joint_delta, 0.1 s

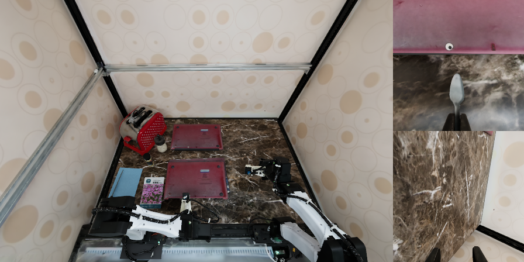R joints 5 56 26 -5 0 -91, 311 -280 131, 81 7 -58, 57 5 82, 33. L joints -91 82 38 -48 -34 -93, 88 112 43, 56 2 -83, 0 -100 -2, 5. Camera -105 66 907, 63 0 -77, 0 -100 0

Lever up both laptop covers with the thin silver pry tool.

R500500500500500500501 L482391420482489502495
